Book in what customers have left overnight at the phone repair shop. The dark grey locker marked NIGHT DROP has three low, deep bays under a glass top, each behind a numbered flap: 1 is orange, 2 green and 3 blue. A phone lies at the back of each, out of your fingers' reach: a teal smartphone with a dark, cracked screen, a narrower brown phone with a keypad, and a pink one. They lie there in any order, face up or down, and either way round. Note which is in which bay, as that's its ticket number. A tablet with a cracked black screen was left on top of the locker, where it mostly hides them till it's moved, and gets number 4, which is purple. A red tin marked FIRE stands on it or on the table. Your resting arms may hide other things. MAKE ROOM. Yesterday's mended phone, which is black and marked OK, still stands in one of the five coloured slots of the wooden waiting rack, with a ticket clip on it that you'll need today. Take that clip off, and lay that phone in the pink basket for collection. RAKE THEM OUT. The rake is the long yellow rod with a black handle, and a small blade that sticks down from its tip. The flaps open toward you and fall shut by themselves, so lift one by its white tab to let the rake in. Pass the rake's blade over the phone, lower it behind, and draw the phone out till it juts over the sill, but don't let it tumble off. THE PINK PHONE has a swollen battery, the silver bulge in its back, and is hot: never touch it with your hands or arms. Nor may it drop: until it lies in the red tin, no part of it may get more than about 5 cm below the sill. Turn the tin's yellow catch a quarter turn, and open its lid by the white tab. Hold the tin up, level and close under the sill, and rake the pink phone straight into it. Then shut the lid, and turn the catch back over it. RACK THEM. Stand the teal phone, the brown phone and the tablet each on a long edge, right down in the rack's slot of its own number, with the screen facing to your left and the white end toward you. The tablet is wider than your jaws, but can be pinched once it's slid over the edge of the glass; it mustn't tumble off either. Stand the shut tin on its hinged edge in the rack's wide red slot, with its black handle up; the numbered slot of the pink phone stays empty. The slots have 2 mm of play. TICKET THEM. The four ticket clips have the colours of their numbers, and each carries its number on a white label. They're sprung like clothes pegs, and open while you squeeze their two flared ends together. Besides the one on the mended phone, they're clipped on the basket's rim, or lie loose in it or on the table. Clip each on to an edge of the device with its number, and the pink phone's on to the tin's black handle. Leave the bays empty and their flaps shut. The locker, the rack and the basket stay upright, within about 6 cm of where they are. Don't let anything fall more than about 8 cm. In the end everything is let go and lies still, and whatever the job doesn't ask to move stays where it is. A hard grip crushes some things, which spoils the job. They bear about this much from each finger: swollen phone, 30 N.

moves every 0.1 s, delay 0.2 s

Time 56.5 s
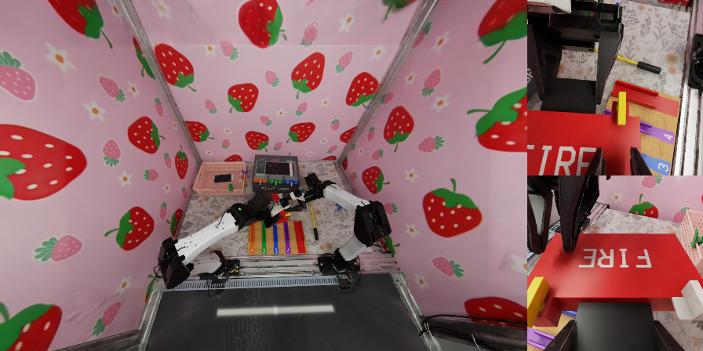C551 R532678345409534475472495596060 L524670329569569523531500405023

R501507497495500498490 L518488499501503495500
R501506499497500498490 L515489500501503495500
R501503499 L512489500501502496500
L511489500501502496500
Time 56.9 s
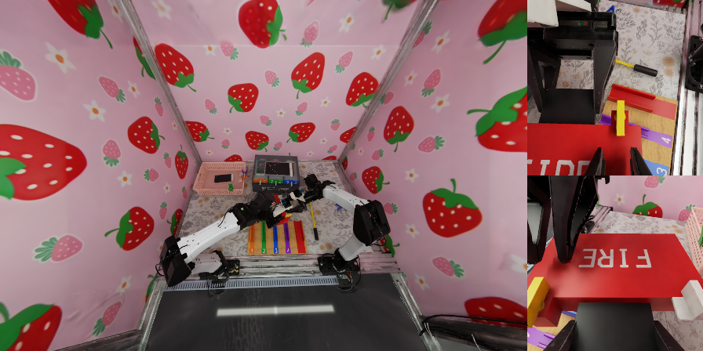C551 R532680344410534473471501596060 L526670329570568522529500404023

L511490500501502496500
L511490500501502496500
L510491500501502497500
L506494500
